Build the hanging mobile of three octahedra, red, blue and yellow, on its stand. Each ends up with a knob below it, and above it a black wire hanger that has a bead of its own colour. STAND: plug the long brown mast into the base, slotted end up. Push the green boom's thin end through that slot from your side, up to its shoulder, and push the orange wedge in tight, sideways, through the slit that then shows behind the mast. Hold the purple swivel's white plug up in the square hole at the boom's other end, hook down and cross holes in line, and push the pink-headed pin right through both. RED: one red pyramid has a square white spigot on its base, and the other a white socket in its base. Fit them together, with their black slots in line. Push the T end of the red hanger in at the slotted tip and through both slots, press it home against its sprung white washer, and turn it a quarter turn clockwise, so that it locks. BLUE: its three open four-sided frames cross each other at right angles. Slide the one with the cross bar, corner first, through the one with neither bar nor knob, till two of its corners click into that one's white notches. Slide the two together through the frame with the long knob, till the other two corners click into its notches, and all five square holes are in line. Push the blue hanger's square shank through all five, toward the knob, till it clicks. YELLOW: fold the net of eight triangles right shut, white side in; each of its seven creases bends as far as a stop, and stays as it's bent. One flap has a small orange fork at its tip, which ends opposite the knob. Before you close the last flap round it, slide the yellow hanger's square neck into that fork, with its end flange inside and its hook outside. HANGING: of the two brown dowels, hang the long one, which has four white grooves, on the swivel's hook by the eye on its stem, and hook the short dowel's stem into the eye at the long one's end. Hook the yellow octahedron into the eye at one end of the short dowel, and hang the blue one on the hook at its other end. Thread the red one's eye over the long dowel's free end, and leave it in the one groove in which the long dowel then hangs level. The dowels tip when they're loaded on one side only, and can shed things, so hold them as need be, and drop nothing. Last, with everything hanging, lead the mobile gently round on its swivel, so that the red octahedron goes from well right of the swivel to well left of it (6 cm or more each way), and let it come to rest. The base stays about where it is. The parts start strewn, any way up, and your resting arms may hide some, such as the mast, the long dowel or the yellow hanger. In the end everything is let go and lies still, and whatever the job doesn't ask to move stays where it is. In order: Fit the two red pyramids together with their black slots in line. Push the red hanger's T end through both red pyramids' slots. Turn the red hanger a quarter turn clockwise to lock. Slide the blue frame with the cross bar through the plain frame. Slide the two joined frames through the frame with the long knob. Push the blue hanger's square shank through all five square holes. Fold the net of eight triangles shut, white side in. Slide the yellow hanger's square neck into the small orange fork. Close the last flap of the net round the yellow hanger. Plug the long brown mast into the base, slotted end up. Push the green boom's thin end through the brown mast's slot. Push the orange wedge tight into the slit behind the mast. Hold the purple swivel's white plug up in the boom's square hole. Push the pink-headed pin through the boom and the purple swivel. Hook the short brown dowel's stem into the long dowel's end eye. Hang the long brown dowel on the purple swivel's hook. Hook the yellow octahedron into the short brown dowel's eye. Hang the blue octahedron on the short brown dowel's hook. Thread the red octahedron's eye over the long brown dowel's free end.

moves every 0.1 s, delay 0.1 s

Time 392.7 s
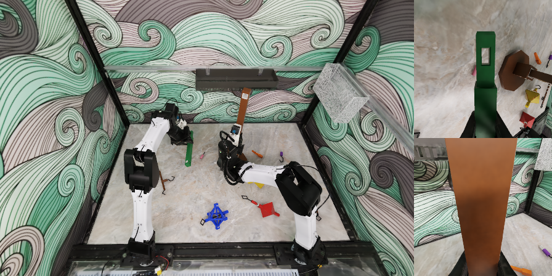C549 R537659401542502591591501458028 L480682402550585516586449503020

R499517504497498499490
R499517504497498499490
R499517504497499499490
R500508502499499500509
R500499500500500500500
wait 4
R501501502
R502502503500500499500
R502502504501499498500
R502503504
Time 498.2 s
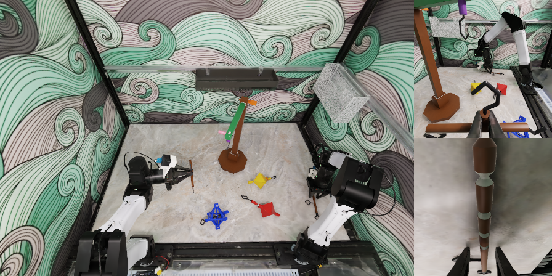C549 R628714344499596473598496481030 L486652344599500513513501401010

R501503498
R501503498
R501503498
R501503498
R501503498
R501503498
R501503498
R501503498
R501502498499500500470
R501501498499500500470
R502500498499500499489
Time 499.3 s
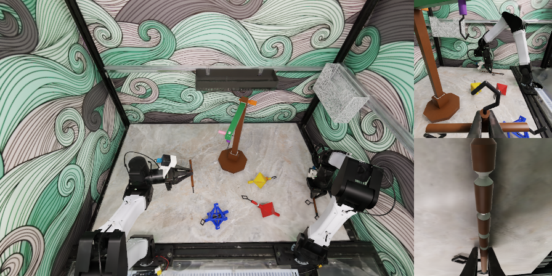C549 R627714344499596473598496482010 L486652344599500513513501401010

R502500499500500499494
R502500499500500499494
R502500499500500499494
R502500499
R502500499
R502500499
R502500499
R502500499
R502500499
R502500499
R502500499
R502500498
R502500498499500499524
R502500498499500499524
R500500499499501500518
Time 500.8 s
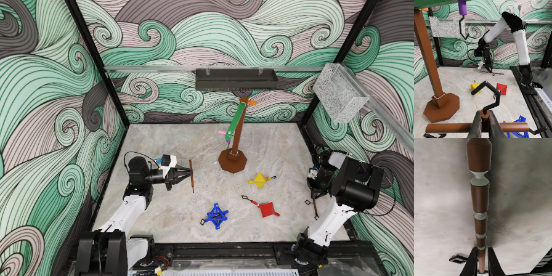C549 R629714343501596473598494482021 L486652344599500513513501401010

R493501501
R493501501500500503500
R493501501
R493501501
R493501501
R493501501
R493501501
R493501501
R493501501
R493501501
R493501501
R493501501
R493501501
R493501501
R493501501
R494501500
R495501500
R495501500
R495501500
R495501500
R495501500
R495501500
R495501500
R495501500
R495501500
R496491503 L501500500
R497482505500500501500 L501501499
R497476507 L502501499
R499477509 L502501499
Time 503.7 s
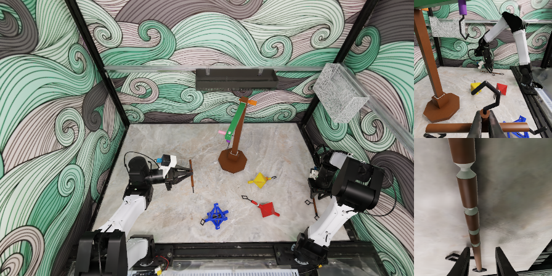C549 R629713343500596472598494481030 L486652344599500513513501401010

R498477509
R497477507
R497476507
R497476508
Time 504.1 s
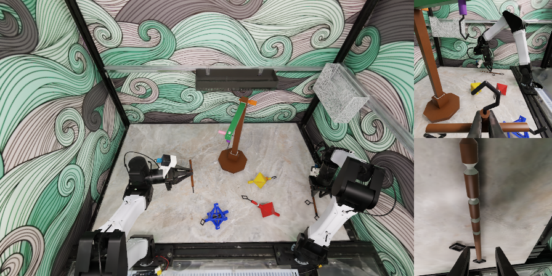C549 R629710344500596471598495482030 L486652344599500513513501401010

R497476507503501500500
R497476507503501500500
R497475508503501500500
R497476508504501499500
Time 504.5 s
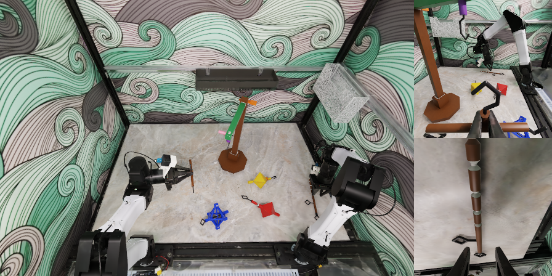C549 R629707344499595470598495482030 L486652344599500513513501401010

R498479507504500499500
R498481506504500499500
R499482507504500499500
R499482508504500498500
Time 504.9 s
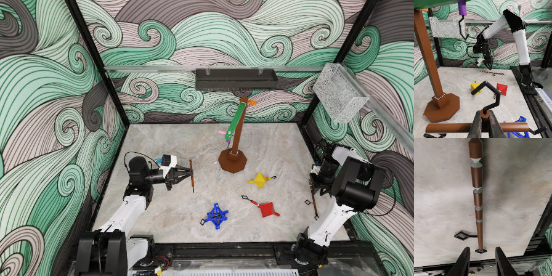C549 R628706344498595469598496482030 L486652344599500513513501401010

R499482508504500498500
R499483508504500498500
R499486506504500498500
R500491503
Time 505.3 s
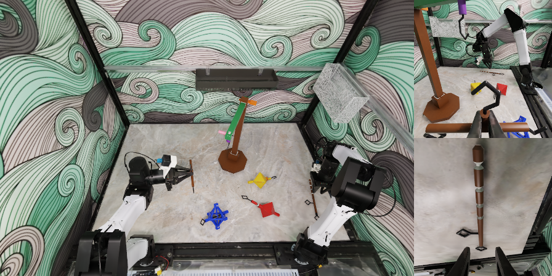C549 R628703346499596471598495482030 L486652344599500513513501401010

R500497501
hold
hold
hold
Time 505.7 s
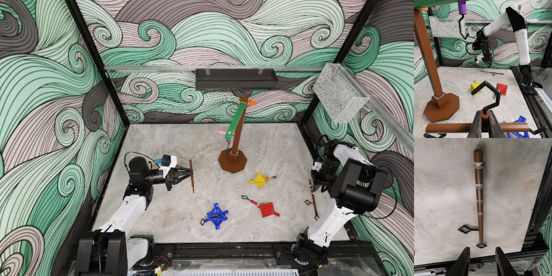C549 R628701346500596473598495482030 L486653344599500513513501401010

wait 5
R500513499
R499522497500501501500
R499526495
R498528493
R499525494
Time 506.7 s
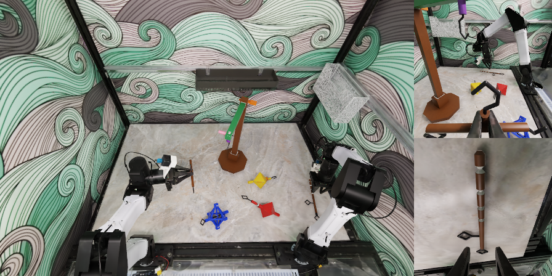C549 R628705346500596473598495482030 L486653344599500513513501401010

R500522494
R500520494
R500518495
R500515495
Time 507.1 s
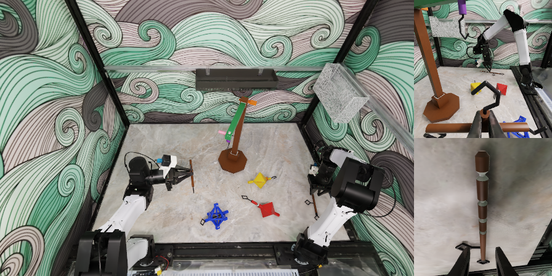C549 R627710346500597474598495481030 L486653344599500513513501401010

R500514493
R500514492
R499516491
R499514492
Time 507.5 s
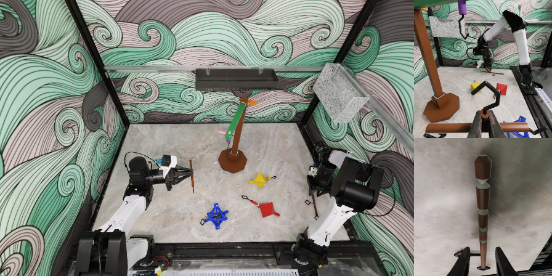C549 R628712346500597475598495481030 L486653344599500513513501401010

R499511492
R499508493
R499507493
R499507492
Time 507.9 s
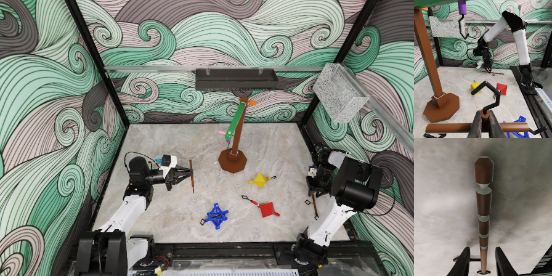C549 R628714346500597475598495481030 L486653344599500513513501401010

R499507492498500502500
R499506493
R500504494
R500504495
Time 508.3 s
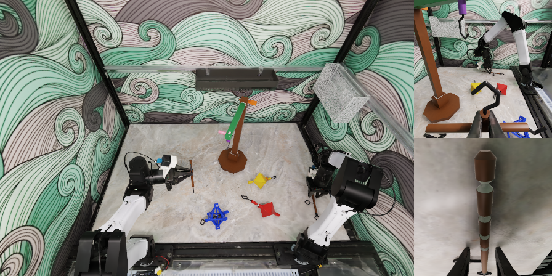C549 R627714345499597475598496481030 L486653344599500513513501401010

R499504495
R499504495
R499504495
R499504495
R499504495
R499504495
R499504495
R499504495
R500500495498500500500
R501496496498500499500
R501498495
R501500494
R501501494
R501502494
R501502494497500498500
R501502494
R501502494
R501502494
R501502494
R502502494
R502502494
R502502494
R501502494
R501502494
R501502494
R502502494
R502502494
R502502494498500499470
R501501494498500499470
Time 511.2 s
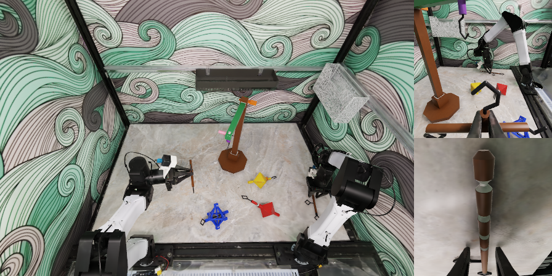C549 R627714345499597475598496481021 L486653344599500513513501401010

R502501496498499498489
R502501497498500498494
R502501497498500498494
R503501496498500498494
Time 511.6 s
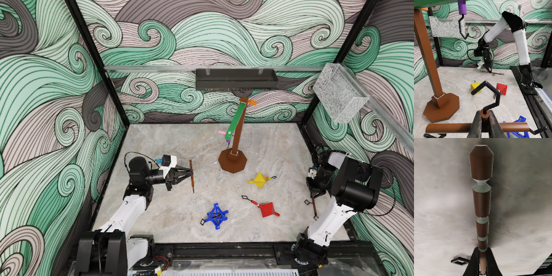C549 R627714344498597474598496480008 L486653344599500513513501401010

R503501496
R503501496
R502501497
R502501497
R502501496
R503501496
R503501496
R503501497
R502501497
R502501497498499498524
R503501497498499498524
R501501497499500499518
R495502498500501503500
R494502498500501503500
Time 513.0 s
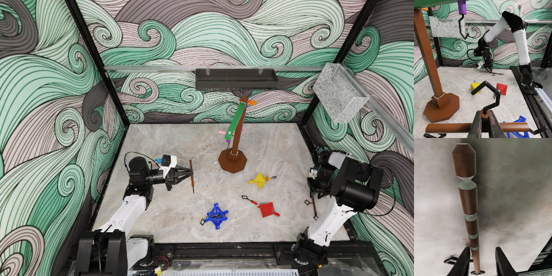C549 R629714344503596473598491481030 L486653344599500513513501401010

R494502498500500503500
R494502499500500503500
R494502498500500504500
R494502498500501503500
R494502498500500503500
R494502499500500503500
R494502498500500504500
R494502498500501504500
R494502498500500503500
R494502499500500503500
R494502498500500504500
R494502498500500504500
R494502499500500503500
R494502499500500503500
R494502499500500503470
R494501498500500503470
R496501500500500503489
R496500500500500503494
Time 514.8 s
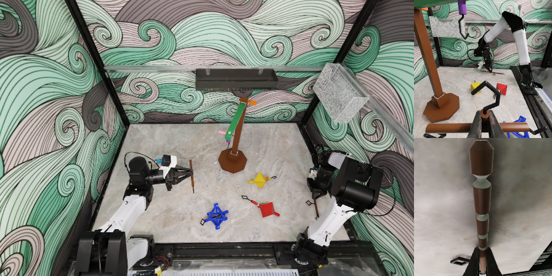C549 R629714343502596472598492481008 L486653344599500513513501401010

R496500500500500503494
R496500501500500503494
R497500500
R497500500
R497500500
R497500500
R497500500
R497500500
R498500500
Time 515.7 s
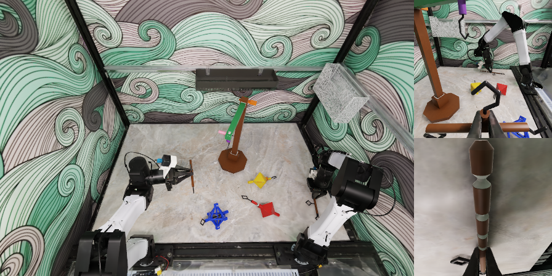C549 R628714343502596472598493481008 L486653344599500513513501401010

hold
hold
hold
hold
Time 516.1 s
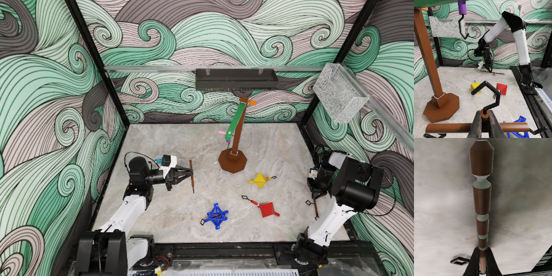C549 R628714343500596473598494480008 L486653344599500513513501401010

R497488500
R494477501
R494468501
R498462505503500496494
R502468507505501494494
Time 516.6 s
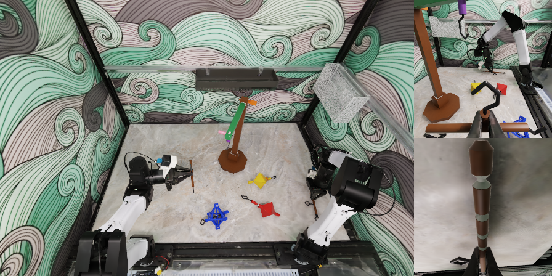C549 R625711342496595468598498482008 L486653344599500513513501401010

R505475507506501493494
R506482507506501493494
R508486508506502493494
R508487509506502493494
